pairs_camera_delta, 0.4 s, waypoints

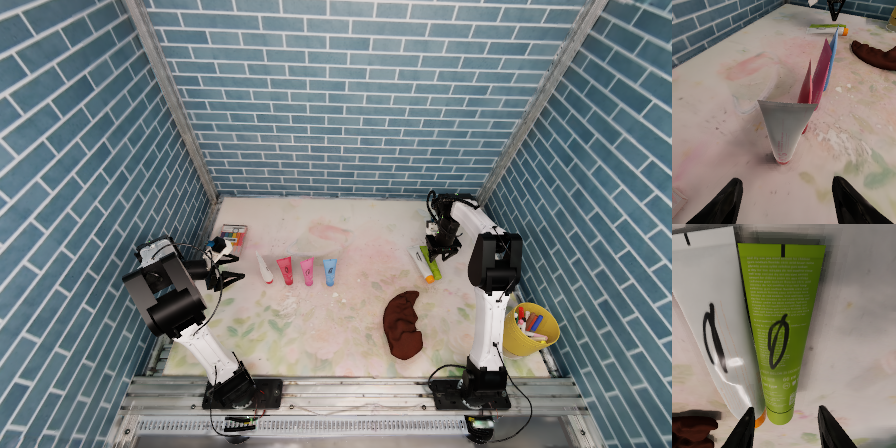R 356 122 1003, 0 77 64, 99 -7 9, 42. L -295 130 859, 79 2 61, 44 67 -60, 63. Camera 893, 3 -64 -77

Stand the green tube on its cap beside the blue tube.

R: position x=+2 y=+16 z=+26 rotation rx=+0.9 ry=-0.4 rz=-0.2 grip=-1 | L: position x=-1 y=+0 z=+0 rotation rx=-0.3 ry=+0.1 rz=+0.0 grip=-1
